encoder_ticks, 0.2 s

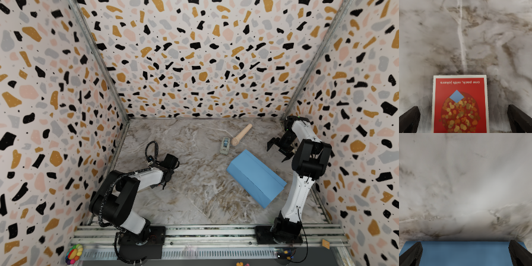R joints -16 129 110 -81 -7 33, 387 -391 74, -12 16 -98, -76 -65 -1, 93. L joints -23 89 37 -21 -32 -60, 288 278 27, 43 39 -82, 67 -75 0, 94. Camera -123 59 882, 64 -1 -77, -1 -100 1
1867,3516,3299,1129,1968,2429,93,1783,3059,2467,1805,1688,1366,94

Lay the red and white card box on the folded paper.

1867,3516,3299,1129,1968,2429,94,1787,3063,2452,1823,1707,1370,94
